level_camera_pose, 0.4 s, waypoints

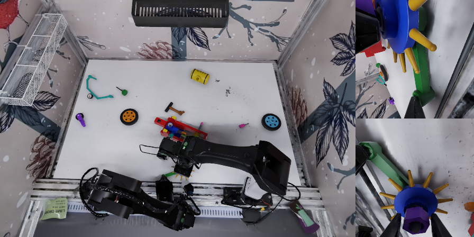R 17 849 200, -5 100 0, 33 2 94, 38. L -69 874 160, -12 57 81, 1 82 -58, 0. Camera 908, -1 89 45, 100 1 0
R504712300495600500533502594038 L483719290488557581501582442000

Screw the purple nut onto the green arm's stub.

R504712300494600500533502594039 L483720289487559580503581441000
